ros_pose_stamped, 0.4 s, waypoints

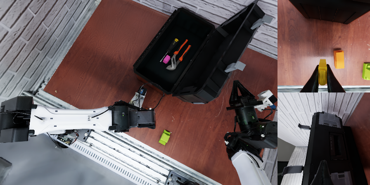R 434 -245 228, 83 56 -2, -2 0 -100, 0. L 204 55 75, 36 1 -93, 0 -100 -1, 15. Camera 143 3 754, 20 10 -97, 44 -90 -1
right_pose: {position: {x: 0.4339, y: -0.2447, z: 0.2275}, orientation: {x: -0.628, y: 0.338, z: -0.328, w: 0.620}}
right_gripper: {position: 0.0000}
left_pose: {position: {x: 0.2040, y: 0.0554, z: 0.0747}, orientation: {x: -0.983, y: 0.003, z: -0.183, w: 0.004}}
left_gripper: {position: 0.0149}

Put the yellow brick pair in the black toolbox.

right_pose: {position: {x: 0.4338, y: -0.2447, z: 0.2276}, orientation: {x: -0.628, y: 0.338, z: -0.328, w: 0.619}}
left_pose: {position: {x: 0.2789, y: 0.0496, z: 0.1481}, orientation: {x: -0.981, y: 0.025, z: -0.195, w: 0.000}}
left_gripper: {position: 0.0000}
